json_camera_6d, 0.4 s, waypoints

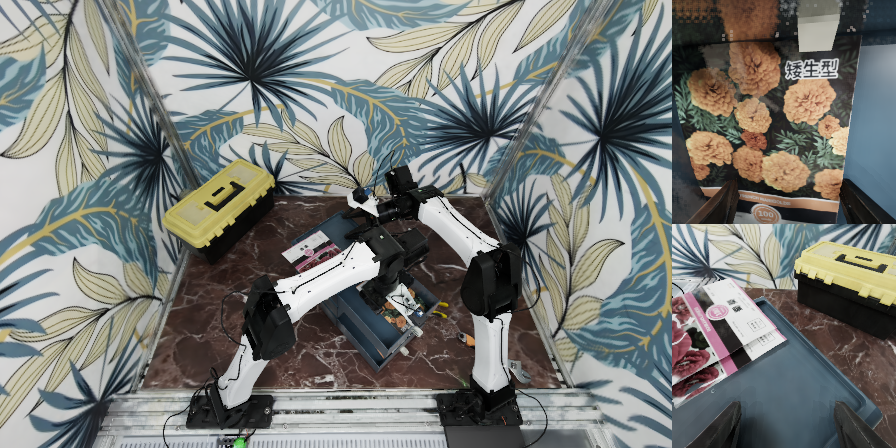R 33 5 841, -90 32 28, -8 -78 62, 69. L 130 190 773, 16 59 79, -77 58 -28, 69. Camera 894, 1 -63 -78
{"right": {"position": [0.033, 0.005, 0.841], "rotation": [-0.421, -0.538, -0.730, -0.081, -0.779, 0.621], "gripper": 0.069}, "left": {"position": [0.130, 0.190, 0.773], "rotation": [0.623, 0.557, -0.550, -0.765, 0.580, -0.280], "gripper": 0.069}}

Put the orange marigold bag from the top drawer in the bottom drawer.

{"right": {"position": [0.033, 0.003, 0.844], "rotation": [-0.426, -0.525, -0.737, -0.073, -0.791, 0.607], "gripper": 0.069}, "left": {"position": [0.133, 0.180, 0.771], "rotation": [0.618, 0.568, -0.543, -0.755, 0.621, -0.210], "gripper": 0.070}}
